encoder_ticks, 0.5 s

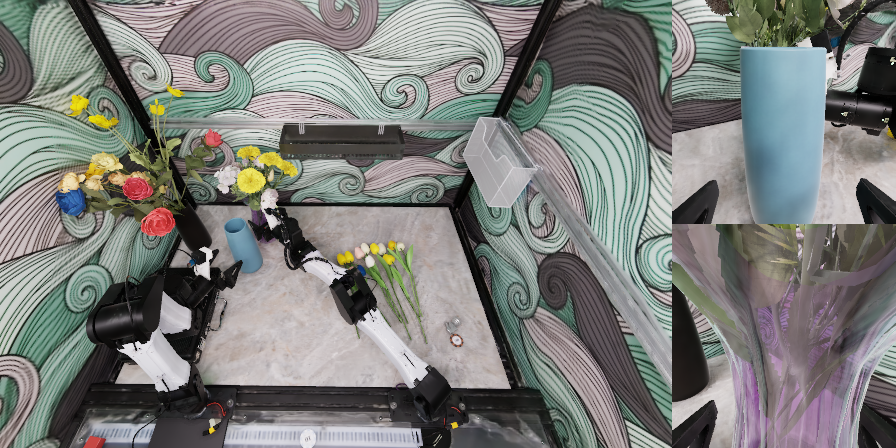R joints 41 172 148 27 -7 0, 569 216 127, 67 74 6, 74 -67 1, 92. L joints 15 103 18 83 41 1, 378 288 133, 89 -45 -2, -45 -89 1, 94. Camera -128 -65 886, 66 1 -75, 1 -100 0
2516,4009,3733,2356,1970,2052,92,2217,3219,2255,2989,2517,2055,94

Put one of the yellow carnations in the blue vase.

2512,4008,3731,2344,1961,2055,60,2217,3219,2255,2989,2517,2055,94
